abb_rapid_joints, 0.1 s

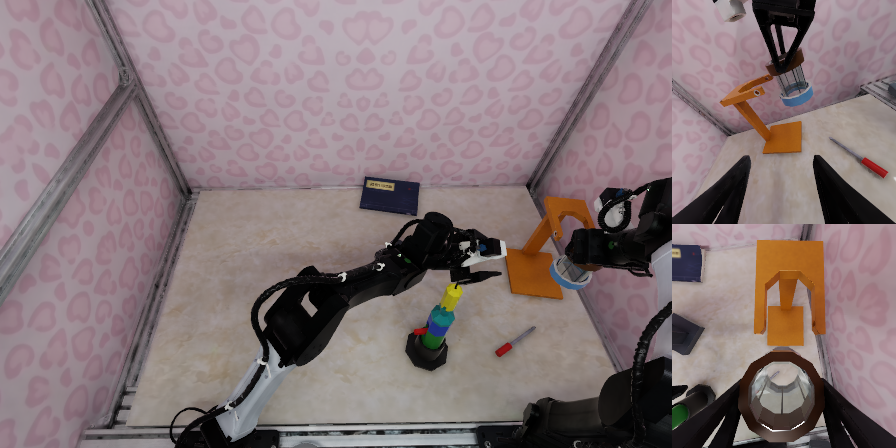R joints -28 80 86 -67 -9 -17, 305 -436 259, 49 -8 -87, -15 -99 1, 73. L joints -52 132 103 16 33 31, 332 -264 202, 8 -98 -20, -92 1 -38, 65. Camera -108 85 871, 63 -1 -78, -1 -100 0
T_ROB_R: MoveAbsJ [-27.7,80.2,86.2,-66.9,-8.9,-17.0], vmax, fine, tool0;
T_ROB_R: g_MoveTo 72.9;
T_ROB_L: MoveAbsJ [-51.9,132.2,103.2,15.7,33.0,30.8], vmax, fine, tool0;
T_ROB_L: g_MoveTo 65.4;

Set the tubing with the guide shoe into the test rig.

T_ROB_R: MoveAbsJ [-28.3,83.5,89.4,-66.9,-9.1,-17.2], vmax, fine, tool0;
T_ROB_R: g_MoveTo 31.7;
T_ROB_L: MoveAbsJ [-52.2,134.4,104.1,14.0,34.6,31.4], vmax, fine, tool0;
T_ROB_L: g_MoveTo 66.0;
